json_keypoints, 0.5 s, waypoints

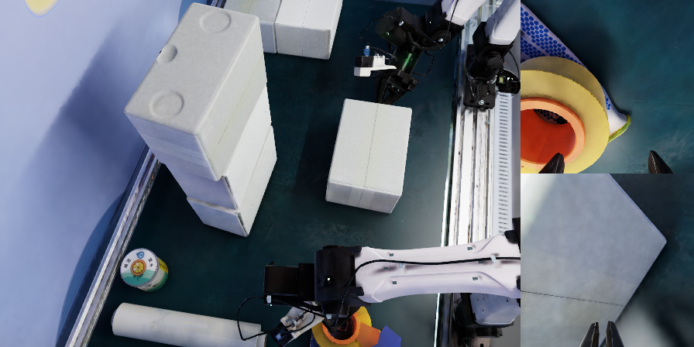R 239 -135 56, 26 83 -49, 49 -55 -68, 4. L 291 359 102, 3 -3 -100, 80 -59 4, 60. Camera 304 477 896, 19 -40 -90, -96 -25 -10
{"right": {"points": [207.2, -234.3, 114.7, 232.7, -127.9, 64.0, 244.5, -141.1, 47.9]}, "left": {"points": [286.8, 362.3, 222.0, 323.0, 335.3, 103.9, 258.9, 382.7, 100.4]}}

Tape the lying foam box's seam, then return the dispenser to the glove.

{"right": {"points": [211.5, -233.8, 114.6, 239.9, -127.7, 64.9, 251.8, -141.1, 48.9]}, "left": {"points": [288.7, 366.4, 219.3, 320.2, 343.6, 99.0, 254.9, 388.9, 99.6]}}
